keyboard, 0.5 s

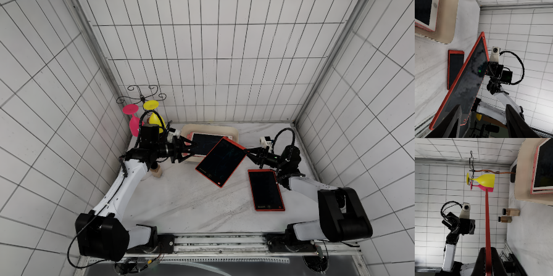R 172 654 451, -92 2 40, 4 100 4, 5. L -65 588 422, 91 33 27, 30 -94 13, 50. Camera 892, -1 77 63, 100 1 0

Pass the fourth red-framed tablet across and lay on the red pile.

R> a8 r37 s23 i1 q7 j1 x5 L> d9 f15 s2 i1 e5 l7 x1
